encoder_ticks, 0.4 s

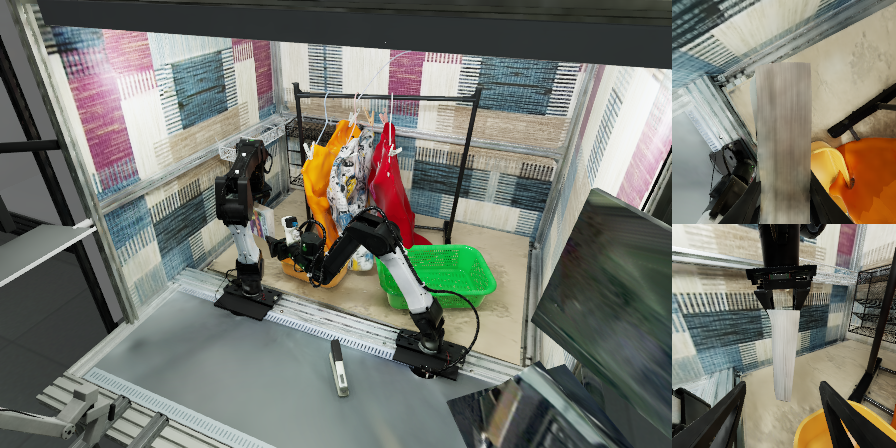R joints 84 126 66 67 20 0, 126 265 182, 46 88 10, 89 -45 -7, 72. L joints 19 72 80 -90 -6 -43, 192 390 225, 8 15 -98, 89 -46 0, 37. Camera -884 -374 969, 78 33 -53, 39 -92 0
3003,3478,2801,2806,2279,2049,72,2268,2866,2954,1030,1975,1558,37

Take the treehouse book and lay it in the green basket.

2983,3530,2940,2716,2268,2094,64,2268,2866,2953,1030,1974,1558,26
